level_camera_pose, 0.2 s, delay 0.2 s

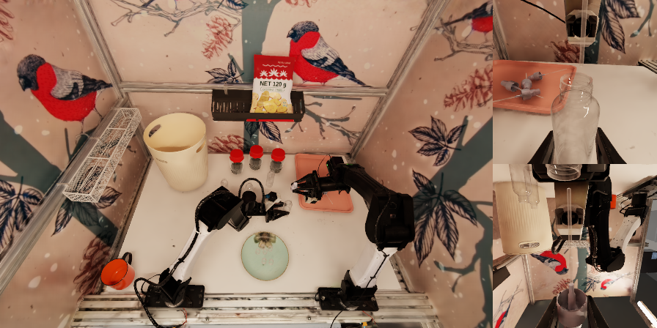R 208 689 486, -98 17 -3, 3 -1 -100, 25. L 195 856 488, 100 6 7, 7 -1 -100, 35. Camera 916, 2 75 66, 100 -3 0
R552672372402517497503499400025 L549714372600506507507499400035

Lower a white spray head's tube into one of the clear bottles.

R552671372401516498503502400010 L549713372600506506506499400014
